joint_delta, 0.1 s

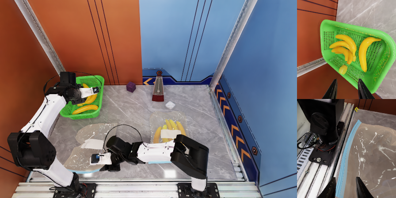R joints 71 105 62 3 -25 -23, 95 170 105, -16 78 -60, 97 23 5, 33. L joints 1 96 89 -43 -5 78, 450 324 236, 65 9 -76, -73 -22 -65, 34. Camera -132 -63 880, 65 0 -76, 0 -100 0

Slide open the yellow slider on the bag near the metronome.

R479455481469492484501 L443475520428458384499
